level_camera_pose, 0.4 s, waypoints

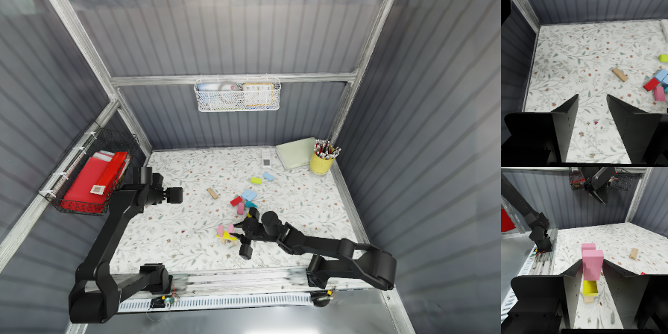R -79 741 280, -93 31 20, 21 0 98, 25. L -363 682 412, 0 82 58, 100 0 0, 44. Camera 892, -1 78 63, 100 2 0
R480685320407531520521500598025 L409671353500582558600500500044

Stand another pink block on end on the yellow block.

R480686319407531520521500598020 L409670353499582557600500500045
